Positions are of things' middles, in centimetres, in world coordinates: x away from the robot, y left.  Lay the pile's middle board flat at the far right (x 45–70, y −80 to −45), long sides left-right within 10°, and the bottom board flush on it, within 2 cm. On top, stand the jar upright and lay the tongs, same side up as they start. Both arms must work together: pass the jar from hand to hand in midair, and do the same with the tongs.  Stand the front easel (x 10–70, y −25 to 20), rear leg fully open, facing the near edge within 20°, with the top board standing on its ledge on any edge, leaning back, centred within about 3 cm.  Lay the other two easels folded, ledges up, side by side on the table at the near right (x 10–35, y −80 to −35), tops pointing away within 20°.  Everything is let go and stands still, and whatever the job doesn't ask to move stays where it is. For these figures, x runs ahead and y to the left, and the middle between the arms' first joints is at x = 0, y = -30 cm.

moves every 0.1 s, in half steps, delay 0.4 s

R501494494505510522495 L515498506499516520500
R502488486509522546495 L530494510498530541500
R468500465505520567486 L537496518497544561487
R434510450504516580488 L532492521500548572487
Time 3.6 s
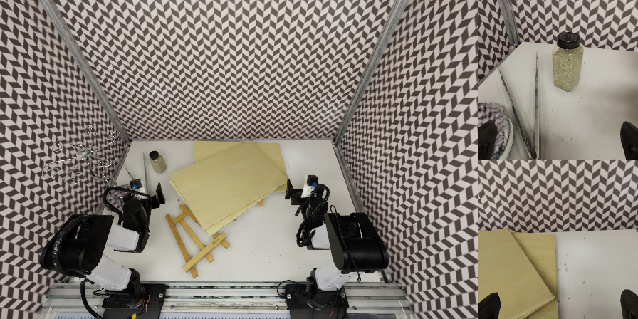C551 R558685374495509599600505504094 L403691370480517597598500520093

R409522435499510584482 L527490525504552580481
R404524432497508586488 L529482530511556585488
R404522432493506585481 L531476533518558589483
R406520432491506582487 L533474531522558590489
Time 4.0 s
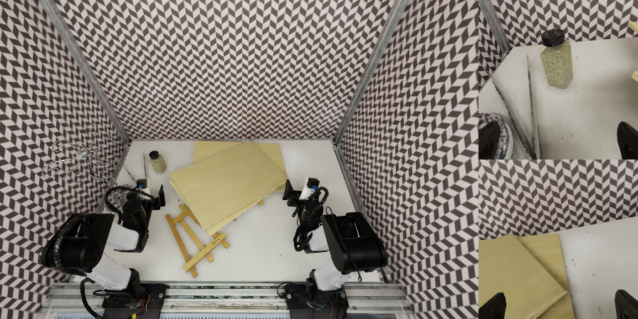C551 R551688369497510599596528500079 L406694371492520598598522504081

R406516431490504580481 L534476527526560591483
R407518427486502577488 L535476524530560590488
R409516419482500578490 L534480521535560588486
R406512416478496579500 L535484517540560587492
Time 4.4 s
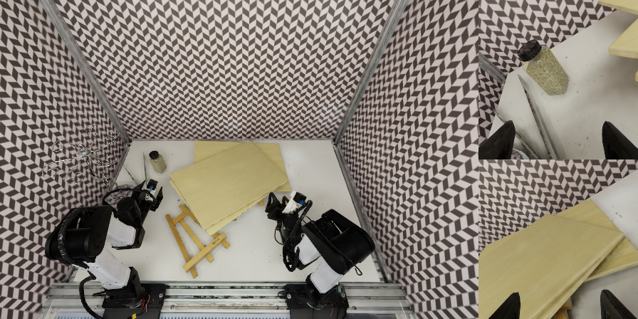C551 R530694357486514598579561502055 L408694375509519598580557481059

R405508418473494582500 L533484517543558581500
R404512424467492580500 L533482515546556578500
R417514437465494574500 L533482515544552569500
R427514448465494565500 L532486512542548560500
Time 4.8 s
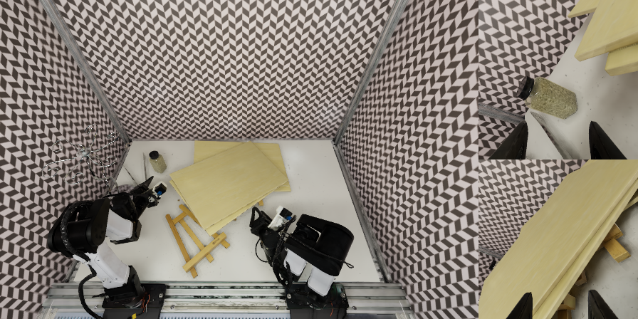C551 R510697342471517594553585501041 L410694378529516594544585472041

R445510465470498552500 L528490511535538548500
R455508474475500541500 L525498508528530536500
R469508484483502527500 L517500506520522526500
R480506491489502518500 L511500505514516516500
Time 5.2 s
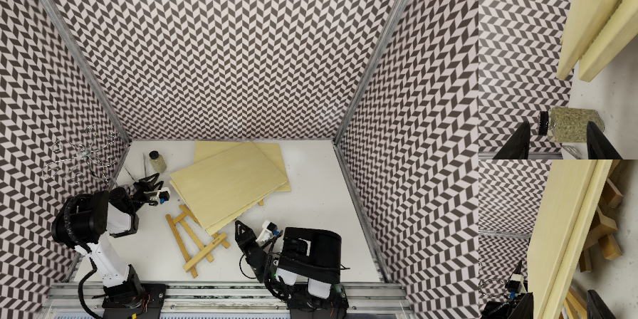C551 R493698330456517588518598490041 L414691382547511588507599485041

R493508496494502507500 L507498504510510511500
R498506500 L503498503505506505500
L501496502503504503500
L501496504
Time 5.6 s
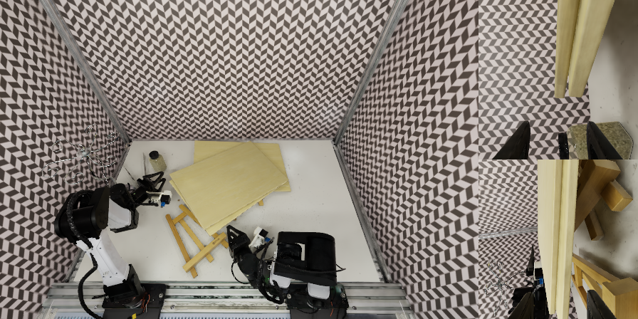C551 R487698326451517585500598480041 L417691383556509582491599496041

L499498504
hold
hold
L498504500
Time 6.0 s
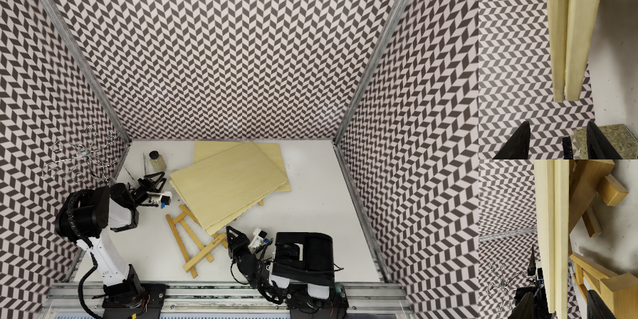C551 R487699326451517585498598479041 L417691383557509582488599498041

hold
hold
hold
hold
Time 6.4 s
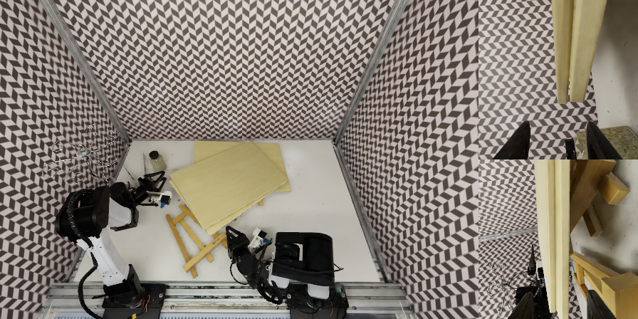C551 R486699326451517585498598479041 L418691383558508581488599499041

hold
L514510493494514499500
L530520487488526497500
L541522492486538497500
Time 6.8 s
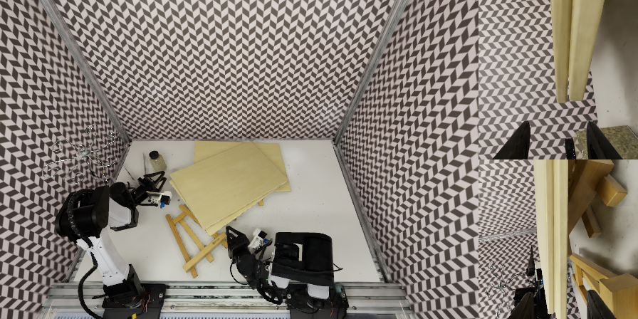C551 R487699326451518586499598479041 L417691383558508581488599499041

L546520497486546497500
L548514504488546497500
L550512507490546498500
L546510506493540496500
L544510505493536496500
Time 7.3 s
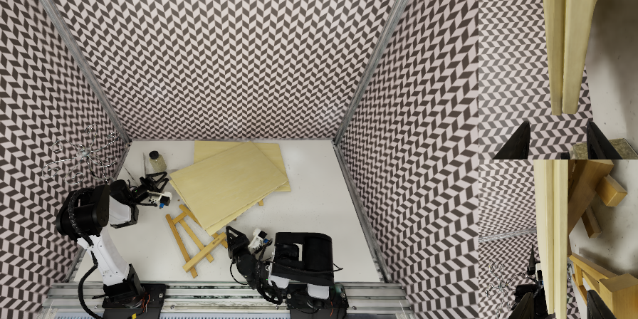C551 R487699326451518586499598479041 L421693384569510572489599497041

L535508501494528499500
L527504499496520499500
L522504493496514499500
L518508492496510499500
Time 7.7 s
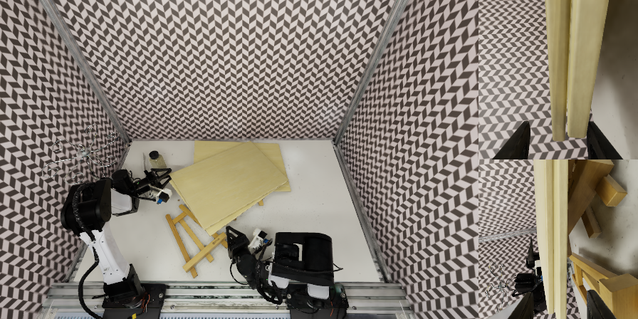C551 R487699326451518586499598479041 L425693388581510558489599498041

L517508492496508499500
L514506493496506499500
L514502493
L514502495
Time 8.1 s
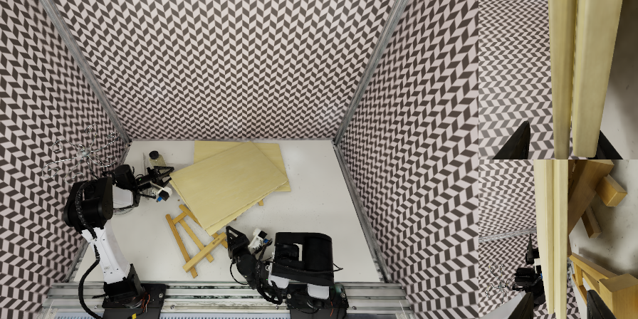C551 R487699326451518586499598479041 L427692389584510553489599498041

L512502495
L507500498
hold
hold
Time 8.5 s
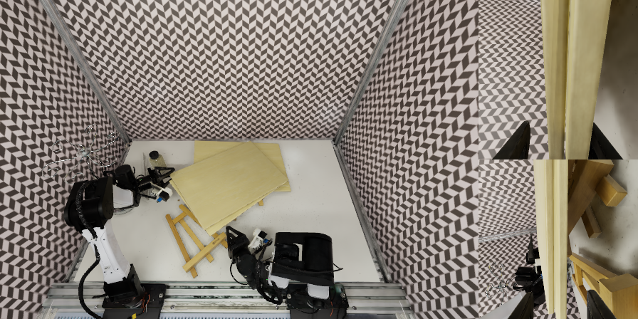C551 R487699326451518586499598479041 L428693388585511552489599497041

hold
L500498500502500500460
L500498500502500500460
L500498500502500500482
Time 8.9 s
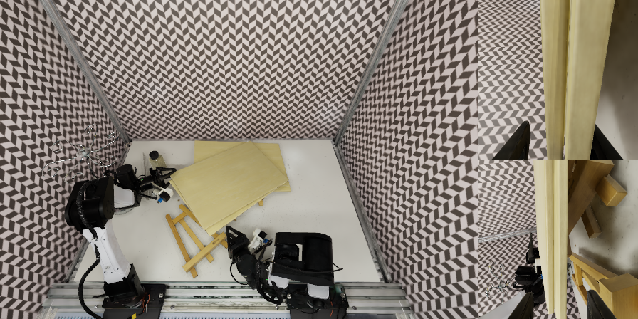C551 R487699326451518586499598479041 L429693388586511550489599496041

L500498500500500498493
L500498500500500498493
L500498500500500498493
hold
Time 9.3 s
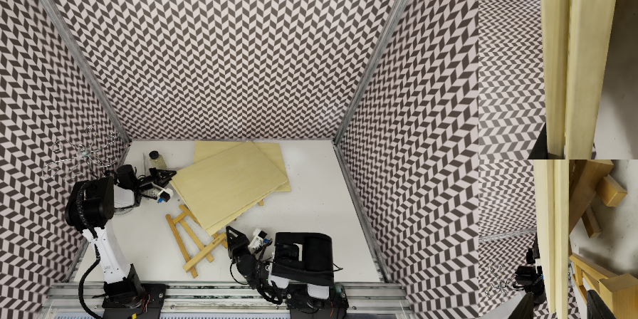C551 R487699326451518586499598479041 L429694388586511550489599497009

hold
hold
hold
hold
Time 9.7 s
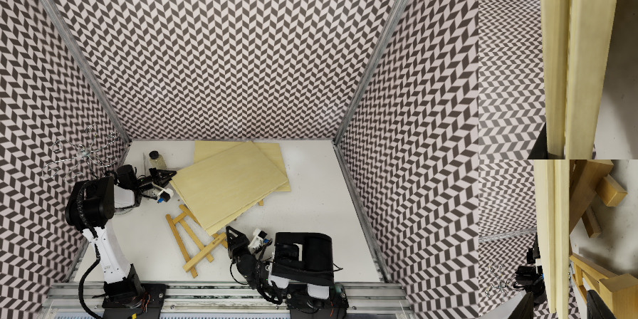C551 R487699326451518586499598479041 L429694388586511551489599497009

hold
hold
hold
hold
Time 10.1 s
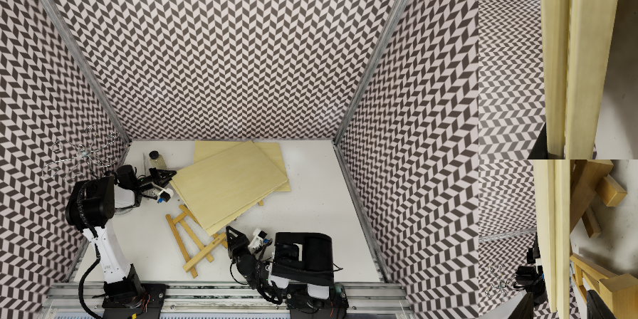C551 R487699326451518586499598479041 L428694388586511551489599498009

hold
L501498496496500499493
L501498496494500500493
L501484496494500500493
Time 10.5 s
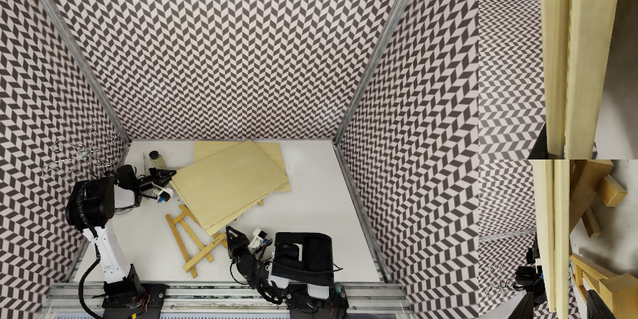C551 R487699326451518586499598479041 L428693388586510551489599497009

L500470498
L500452498498500500493
L502438500
L510426501503502495493
L516416502504504493493
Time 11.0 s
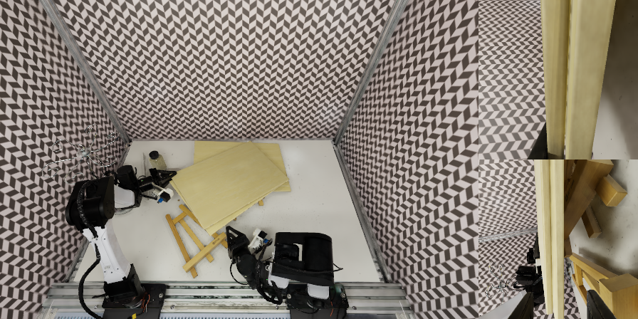C551 R487699326451518586499598479041 L429694387586511550490599494009

L534412505504506491493
L549410509504510491493
L561410518508510494493
L567414528507508496493
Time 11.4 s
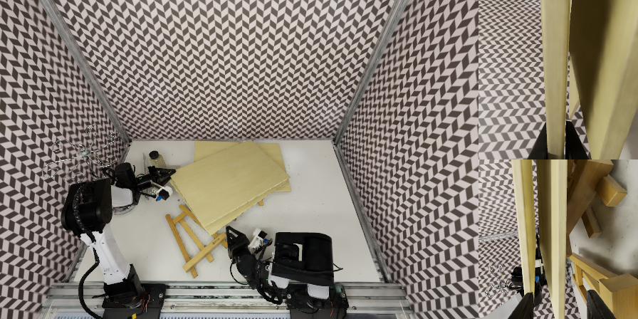C551 R487699326451518586499598479041 L429688387586511550492599491009

L563412535509500496493
L558412540509496498493
L547402543509490498493
L537390542511486499493
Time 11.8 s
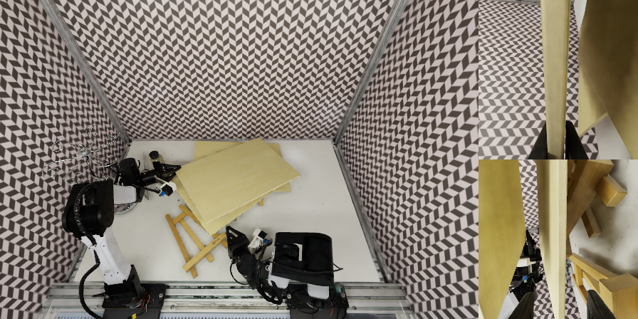C551 R487699326451518586499598479041 L439681388589508544496599489009

L531378539513482497493
L530372537515482498493
L531372533517484496493
L532374529519486497493
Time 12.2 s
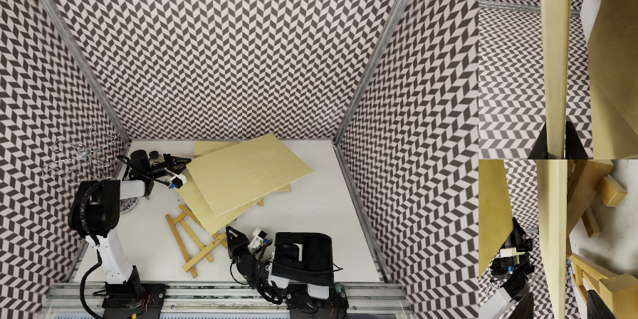C551 R487699326451518586499598479041 L449675392590508543497599488009

L525384523519486497493
L520388518521488497493
L511398513521490497493
L505402512523490498493
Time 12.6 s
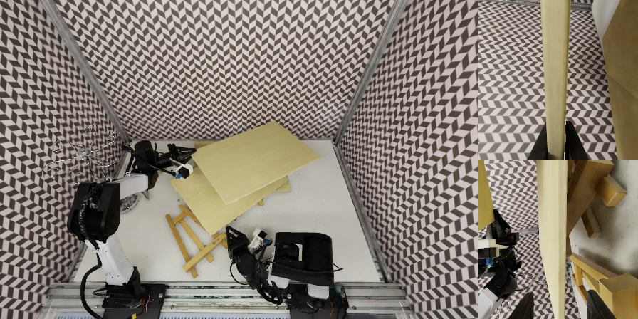C551 R487699326451518586499598479041 L455664396588507546498599489009

L500410508523492498493
L497414505523492498493
L495414505523492498493
L495414503525492498493
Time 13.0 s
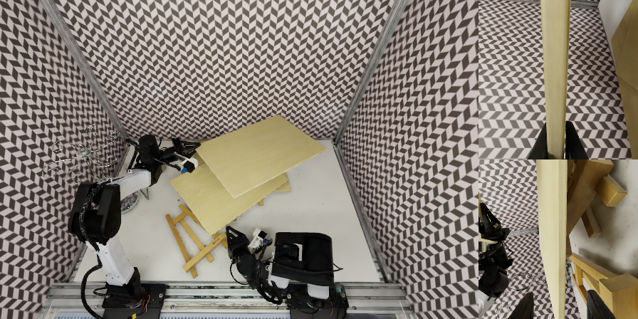C551 R487699326451518586499598479041 L459659398588507548499599489009

L497412503525494498493
L497412503526494496493
L498418501525494498493
L498444500519496499493
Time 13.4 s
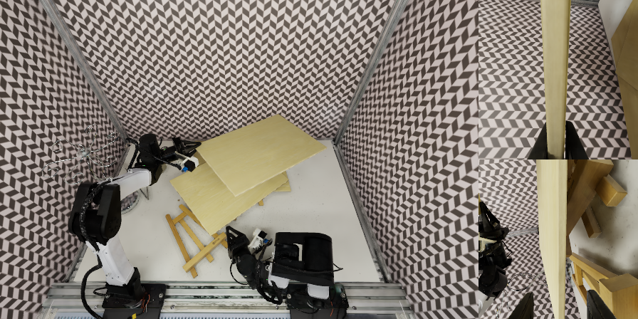C551 R487699326451518586499598479041 L459660398587507548498599488009

L500476502511498499493
L499502504
L499514506
L499516506
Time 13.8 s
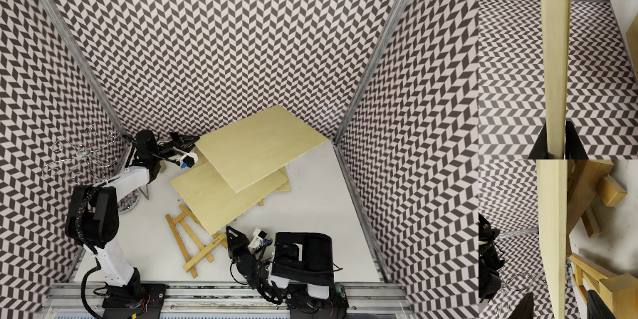C551 R487699326451518586499598479041 L459648398586502551500600498009

L499518506
L499516504
R491500502500498500500 L499516504
R482502506500494500500 L499518504
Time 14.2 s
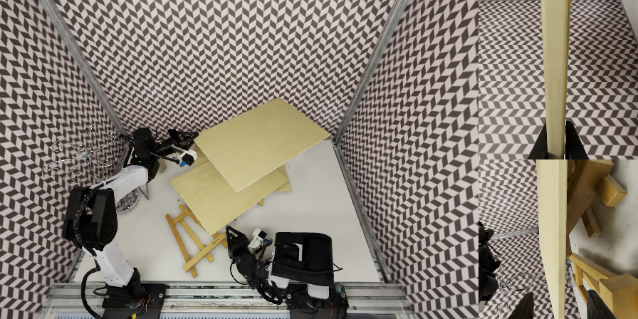C551 R487699326451518586499598479041 L459646398586500551500600501009

R472504520 L499518504
R468506535 L499514504
R468504545 L500510502
R469502548500500500500 L500504500
R473500541502500500500
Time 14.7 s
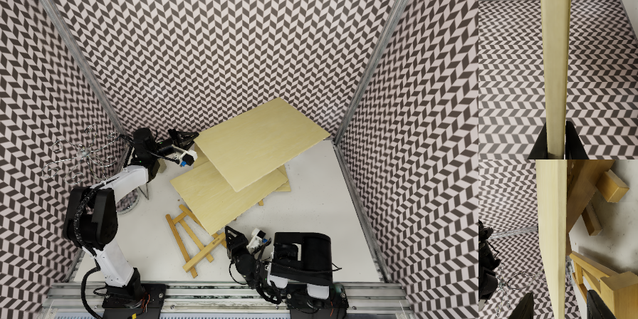C551 R484700326449518584499598479041 L459647398586500551500600501009

R476502535
R487506526501502496500
R493506521
R497504512
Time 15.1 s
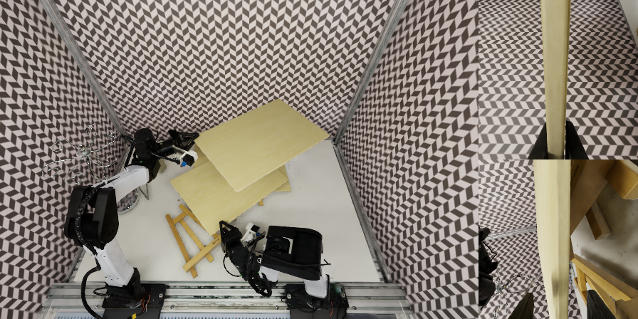C551 R479700333450517585497598479041 L459648399586500551500600500009

R501508511
R504510507499500496460
R504508507499500496460
R504508507499502496481
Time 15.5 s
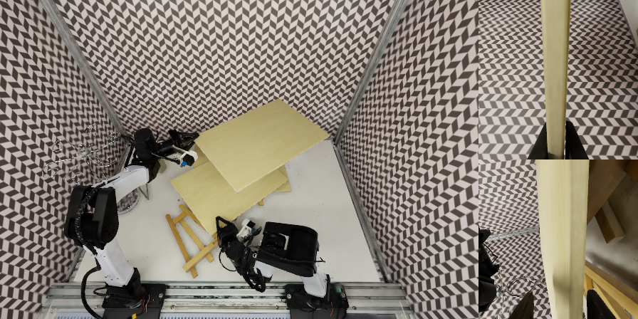C551 R476699336450516585496598480041 L459648399586500551500600500009

R511520507493502496490
R511524505491502496491
R510524502491502496491
R508522500490502498491
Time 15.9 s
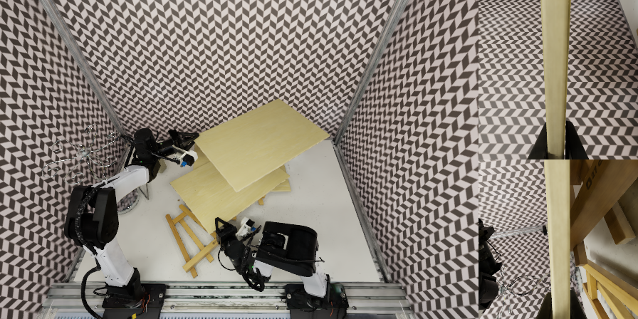C551 R476697337450513586497599483009 L459648399586500551500600500009

R508506500498502501491
R510490502503504505491
R511474505506506508491
R515462506510506509491
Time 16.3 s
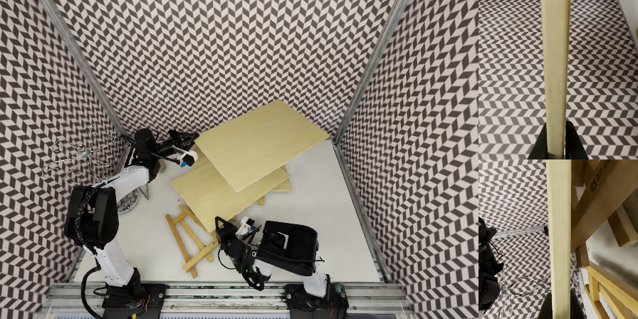C551 R476697337450513586497599483009 L459648399586500551500600500009

R513446505514506512491
R513430505515506514491
R507420504516506517492
R505412503518506519492
R503414503519506521492
R503414505519506521492
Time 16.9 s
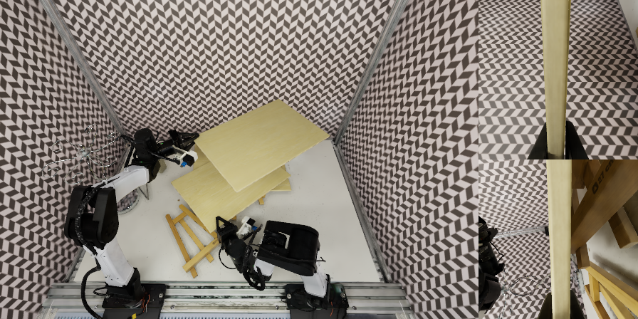C551 R477696337450512586497599484009 L459648399586500551500600499009

R501418502519506521492
R501420502520506520492
R501422502520506520492
R501422502520506520492
